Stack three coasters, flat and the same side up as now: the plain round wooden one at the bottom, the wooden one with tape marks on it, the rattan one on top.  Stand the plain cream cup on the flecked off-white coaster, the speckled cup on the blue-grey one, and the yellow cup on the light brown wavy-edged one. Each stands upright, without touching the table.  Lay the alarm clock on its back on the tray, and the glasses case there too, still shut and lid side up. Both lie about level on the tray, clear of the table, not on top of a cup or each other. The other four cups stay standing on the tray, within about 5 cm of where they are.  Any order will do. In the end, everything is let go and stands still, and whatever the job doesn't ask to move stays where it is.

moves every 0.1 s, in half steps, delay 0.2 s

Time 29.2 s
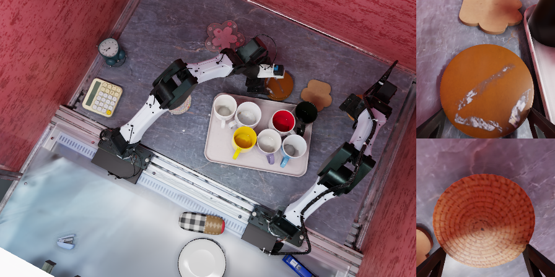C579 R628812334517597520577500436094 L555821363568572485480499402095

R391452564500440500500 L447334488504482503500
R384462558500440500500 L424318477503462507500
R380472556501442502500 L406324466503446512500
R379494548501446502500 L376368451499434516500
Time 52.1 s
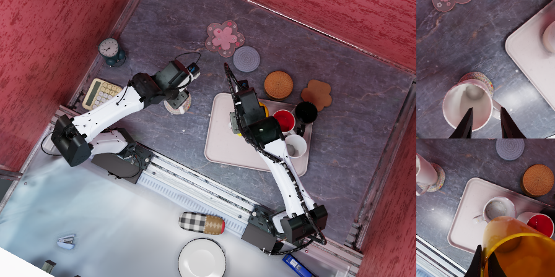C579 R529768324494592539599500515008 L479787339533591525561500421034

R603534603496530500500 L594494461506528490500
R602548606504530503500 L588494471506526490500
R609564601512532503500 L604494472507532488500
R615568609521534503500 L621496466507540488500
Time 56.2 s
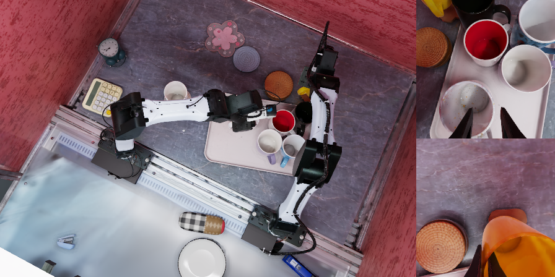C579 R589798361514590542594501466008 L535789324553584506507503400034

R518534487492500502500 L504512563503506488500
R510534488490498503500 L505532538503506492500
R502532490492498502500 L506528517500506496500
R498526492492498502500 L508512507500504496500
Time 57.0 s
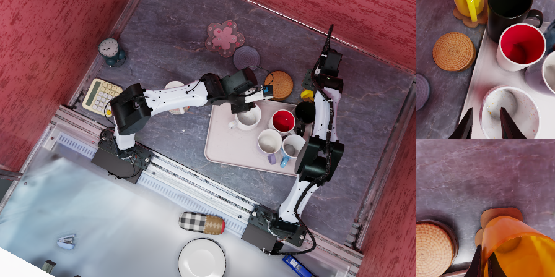C579 R593803359514591538594500466008 L536792336558581508507504400034

R501510493 L499494507
R499508494 L498494505
R499506494 L498496501
R500504496 L500496500
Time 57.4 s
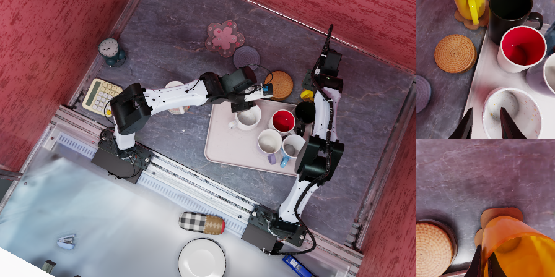C579 R593804359514592538594499466008 L536792337559580507507504400034

R500502496 L500496500
L500494500
L500494500
L500494500
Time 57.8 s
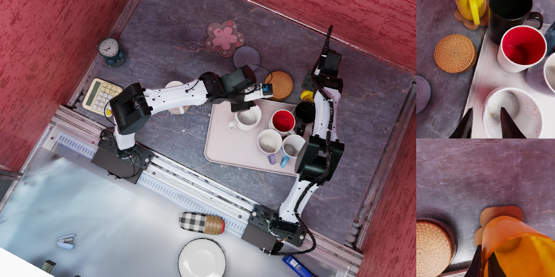C579 R593804358514592537594499466008 L536792337559580507507504400034

L500494500
L500494500
L500494500
L500494500
L500494500
L500494500
L500494500
L500494500
L500496500
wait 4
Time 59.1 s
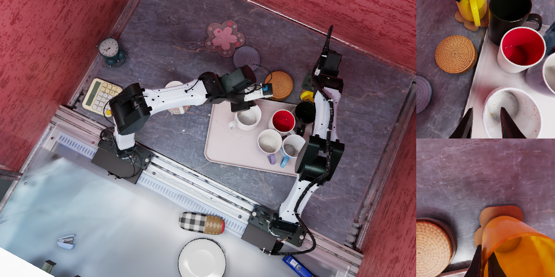C579 R593805358514592536594499466008 L536791337559580507507504400034

hold
L501492488
L501482475
L502470445500500491500
L505460420501498484500
L506480406499498485500
L509502413498496487500
L510530448496492502500
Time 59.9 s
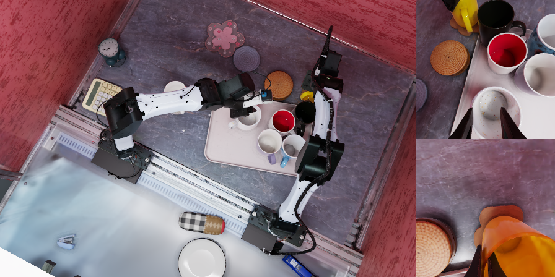C579 R593805358514592536594499466008 L535786326564577506504504400034

L507548474494490516500
L506538495495492513500
L505536502497492512500
L501530502498494510500
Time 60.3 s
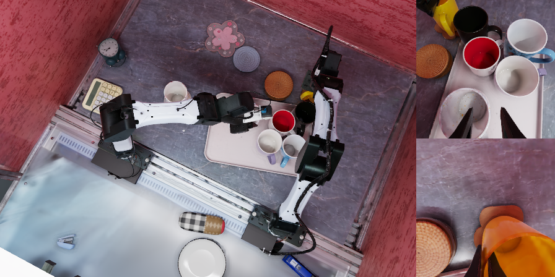C579 R593805358514592536594499466008 L536788318564577504504502400034

L503526501500496509500
L503524501499496507500
L504524500499496507500
L503520501499496507500
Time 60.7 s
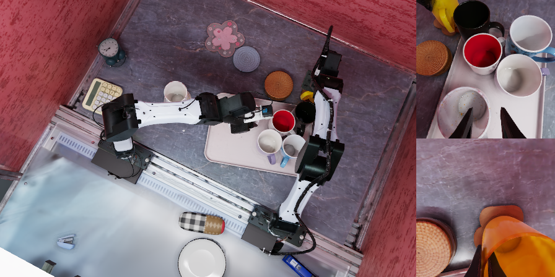C579 R593805358514592536594499466008 L536789318563578505506502400034

L503512501
hold
L501498497
hold
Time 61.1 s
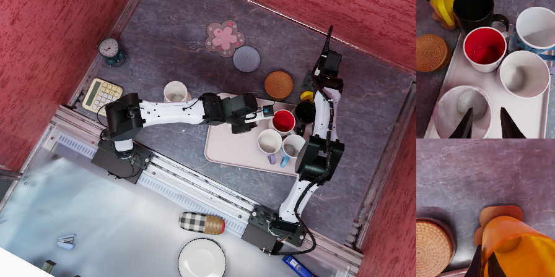C579 R593805358514592536594499466008 L536791319560580506508502400034

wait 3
L500508500
L500514500499502503500
L500532500499502507500
L500550500499502512500
L500556500497502512500
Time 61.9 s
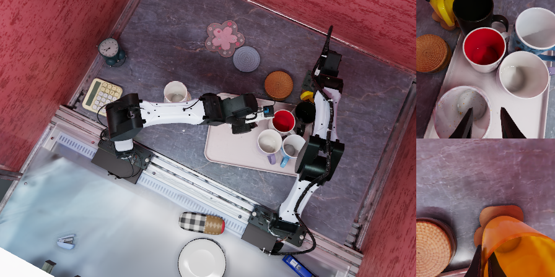C579 R593805358514592536594499466008 L536792318559580506508501400034

L500554500497502512500
L502546499498502510500
L502542499498502510500
L503534501499502507500
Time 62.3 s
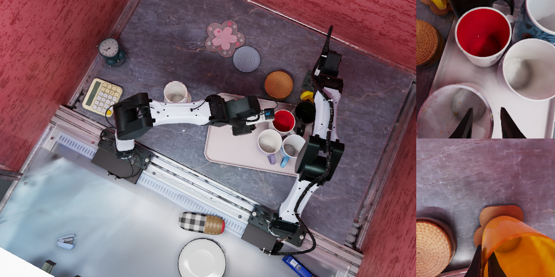C579 R593805358514592536594499466008 L536801318553585504507500400034

L504524500498502505500
L503512501
L503506501
hold
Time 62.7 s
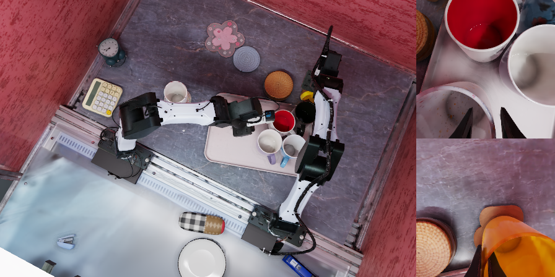C579 R593805358514592536594499466008 L536806318549587504507500400034

hold
R500500500501500502526 L500502500500500500494
R500500500501500502526 L500502500500500500494
R500500500500500500516 L500504500500500500488
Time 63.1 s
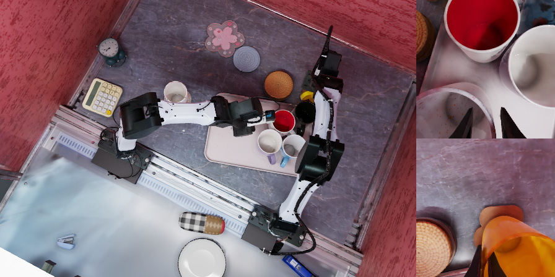C579 R593805358514592537594500466017 L536806318549587504507500400031

L500502500500502500488
R498502496 L500502500500500500488
R498502496 L500502500500500500490
R500502496 L500502500500500500492
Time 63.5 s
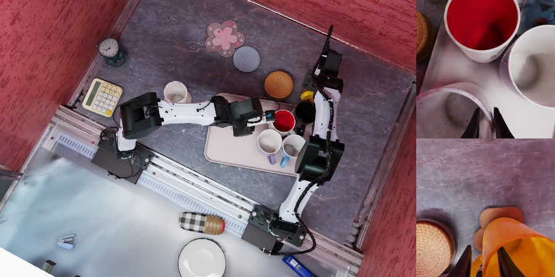C579 R593805359514592537594500466033 L536806318549587503507500400015

R498502496 L499502503500500500494
R498502496 L501502502500500500495
R498502496 L500502500500500500495
R498502496 L500502500500500500504
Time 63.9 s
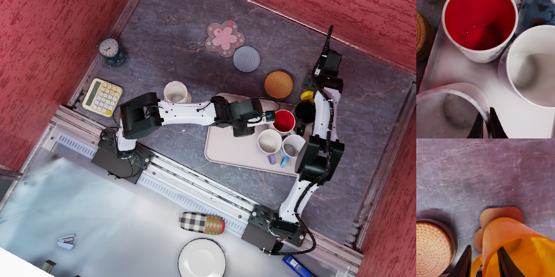C579 R593805359514592537594500466033 L536806318550587503507499400009

R500502496
R498494496
R499484494
R499466494 L500496500
